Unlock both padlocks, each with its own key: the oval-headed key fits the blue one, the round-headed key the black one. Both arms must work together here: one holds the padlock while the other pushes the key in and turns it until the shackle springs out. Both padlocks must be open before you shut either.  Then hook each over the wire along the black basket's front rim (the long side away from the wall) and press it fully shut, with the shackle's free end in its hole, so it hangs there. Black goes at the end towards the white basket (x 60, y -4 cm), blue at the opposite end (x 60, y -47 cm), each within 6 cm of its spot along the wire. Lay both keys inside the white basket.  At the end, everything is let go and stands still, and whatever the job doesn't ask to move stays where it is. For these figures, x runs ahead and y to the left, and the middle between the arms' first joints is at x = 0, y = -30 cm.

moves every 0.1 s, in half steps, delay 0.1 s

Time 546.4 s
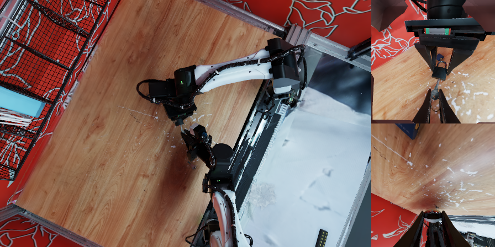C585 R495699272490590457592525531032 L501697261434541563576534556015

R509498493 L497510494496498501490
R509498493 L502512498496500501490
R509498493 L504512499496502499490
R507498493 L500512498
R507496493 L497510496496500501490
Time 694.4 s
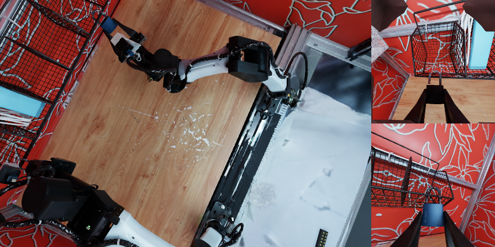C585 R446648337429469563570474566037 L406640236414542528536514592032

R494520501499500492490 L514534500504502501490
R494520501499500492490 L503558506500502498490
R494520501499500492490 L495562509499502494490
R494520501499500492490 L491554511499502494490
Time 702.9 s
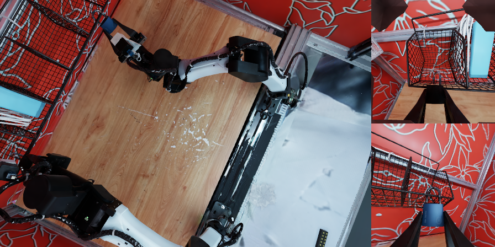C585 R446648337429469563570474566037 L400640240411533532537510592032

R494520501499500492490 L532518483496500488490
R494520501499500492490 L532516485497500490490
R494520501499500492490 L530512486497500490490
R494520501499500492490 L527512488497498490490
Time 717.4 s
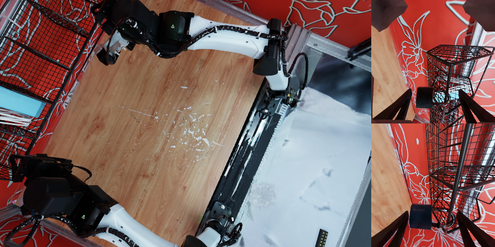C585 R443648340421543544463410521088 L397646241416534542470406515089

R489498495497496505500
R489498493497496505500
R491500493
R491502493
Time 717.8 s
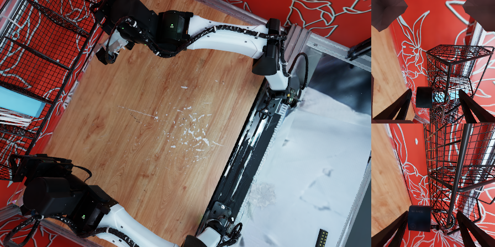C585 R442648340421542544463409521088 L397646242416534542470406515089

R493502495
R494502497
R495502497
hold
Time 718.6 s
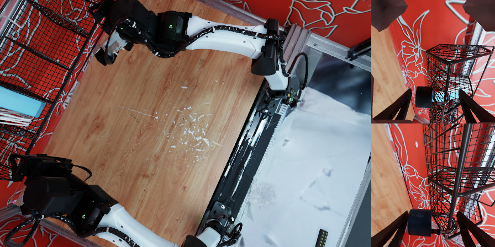C585 R441648339420542542464409522088 L397646242416534542470406515089

hold
hold
R500500500500500500475 L500502500500500500464
R500500500500500500475 L500500500500500500464
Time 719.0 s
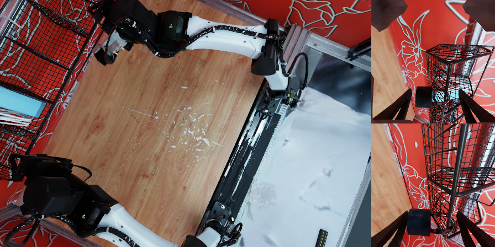C585 R441648339420542542464409522083 L397646242416534542470406515081

R500500500500500500486 L500502500500500500480
hold
hold
hold
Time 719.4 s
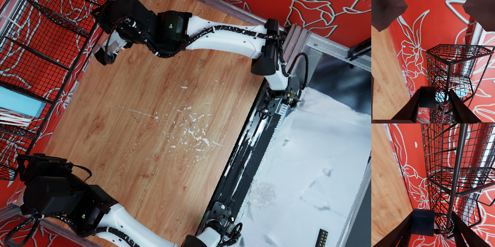C585 R441648339419542542464409522065 L397646242416534542470406515055

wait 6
R500500498498496500460 L497500496500496500460
R497498494498492500460 L497500494498492500460
R499504494496490501460 L497504492496490499460
R499504496496488501460 L499504492496488501460
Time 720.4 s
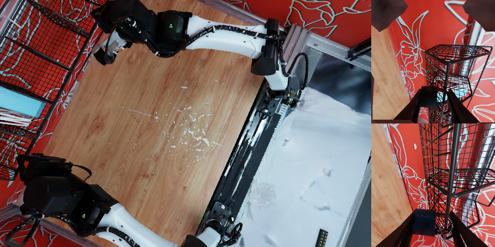C585 R441647339418541540465409522060 L397645242415533541471405514051

R502504498496488501460 L499504492496486501460
R504504497496486501490 L499504492496484501490
R506508501496486501490 L499504496496486501490
R507510505496486501490 L500504498496488501490
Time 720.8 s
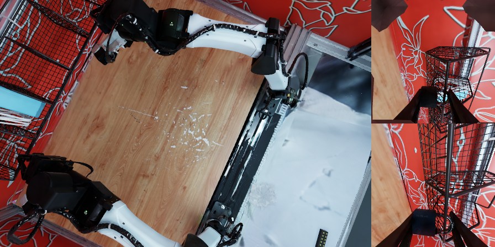C585 R440647338416541536465409523060 L397645242413532536471405514051

R507510505498490500490 L500504498496492499490
R507510505500494498490 L500504498496494499490
R507510505 L500504498
R507510507 L500504498
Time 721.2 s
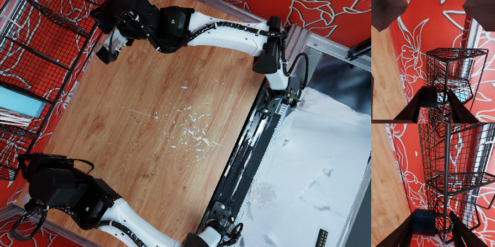C585 R440647338414541532466409523060 L397645242411532533471405514051

R507510507 L500504498
R507510507 L500504498
R507510507
R509510507 L500504498
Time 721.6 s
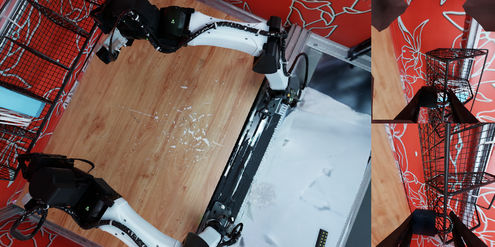C585 R440647338414541532465409523060 L397645242411532532471405514051

R509510507 L500504498
R507510507 L500504498
R509510507
R509510507
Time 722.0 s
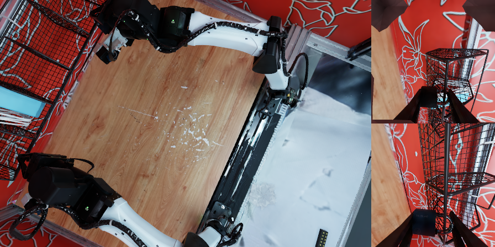C585 R440647338414541532465409523060 L397645242411533532471406514051

R507510507
R507510507
R507510507
R507510507
R509510507
R509510507
R507510507
R509510507
R507510507
R509510507
R507510507501498496529 L500502498500500498540
R507510507502498498529 L500502498500500498540
R507510505502498498525 L500502500500500500534
R506506501 L500496502
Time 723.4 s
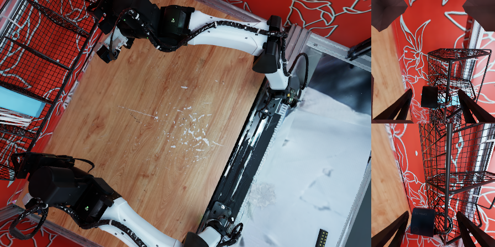C585 R440648339415541532465409523088 L397647242411534531469406515088

R505492495 L500490500
R503480494 L500490500
R503480494 L500490500
R505482495 L500490502
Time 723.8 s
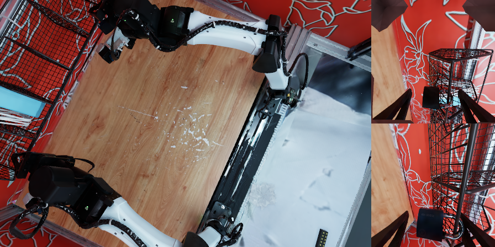C585 R440651340415543531463410523088 L397647242411535531469406516089

R505484495 L500490500
R513484494 L508490497
R519486493 L517488492
R531488492 L534488485
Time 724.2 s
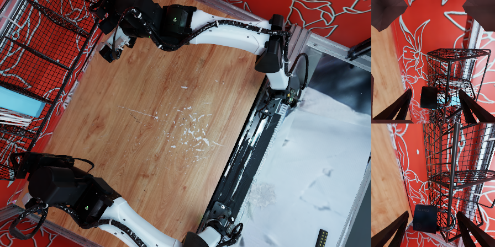C585 R442648339415541532464409522088 L397646242411533531470406515089

R539486489 L548480479500498500500
R548482483500502498500 L563460475
R550480481 L569448476
R544484482 L565456477
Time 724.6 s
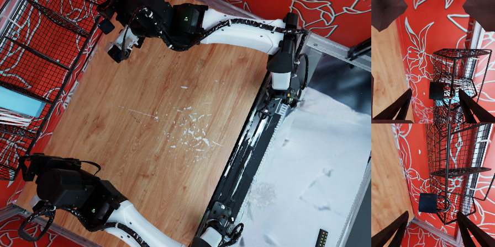C585 R449645338415541531464409522088 L402647240411535530469406516089

R536492483 L554466480
R526500486 L542478484
R521508489499502494500 L537488489
R519514491499502494500 L535492489
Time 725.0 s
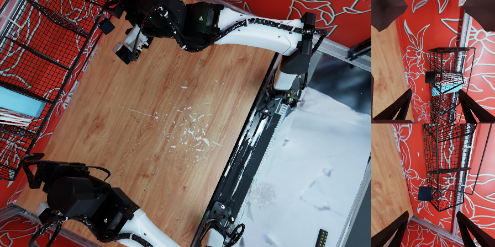C585 R455639335413539531466408522088 L409641237410532531471405515089

R517514492499502494500 L533492489
R515512492499502494500 L533490489
R513510492499502494500 L533490489501502496500
R515510492499502494500 L533494489
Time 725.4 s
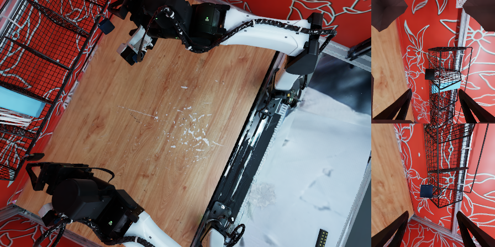C585 R458638334413539530466408521088 L412639236410531531472405515089

R511514492499504492500 L529498490
R507518495499504492500 L525502492
R501522496499504492500 L520506495
R502526498499504492500 L520508497
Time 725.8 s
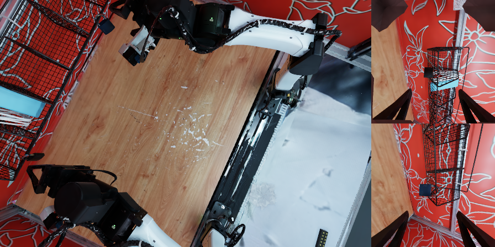C585 R459637333413538530467408521088 L414638235410531531472405514089

R502526500497504492500 L518508498
R502524500497502492500 L518506498
R500518500497502492500 L516502498
R500516500497502494500 L510500499
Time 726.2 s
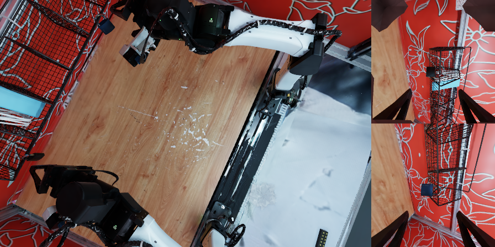C585 R460638333413539531466408521088 L415639235411533531471406515089

R498512500 L506500499
R496506501 L500504502
R496504501 L498506502
R496504501 L498504502
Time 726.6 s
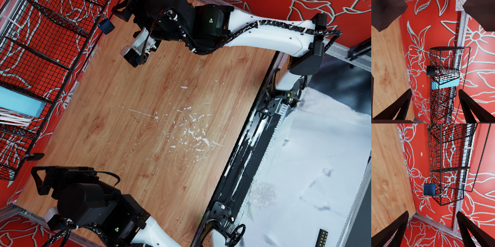C585 R460639333414541531464409522088 L416638235411533531470406514089

R494502501
R494502501
R494502501
R494502501
R496500501
hold
R498496500
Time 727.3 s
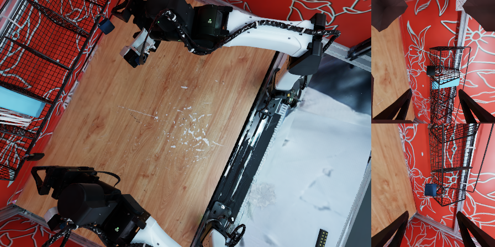C585 R460640333415542531464410523088 L416638235411533531470406514089

R500496500
hold
hold
hold
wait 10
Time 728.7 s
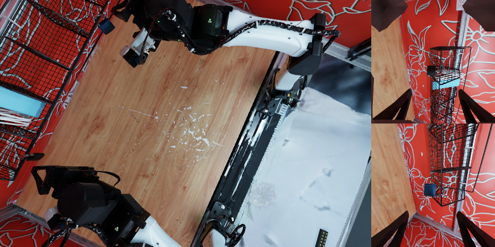C585 R460640333415542531464410523088 L416639235411533531470406515089

done
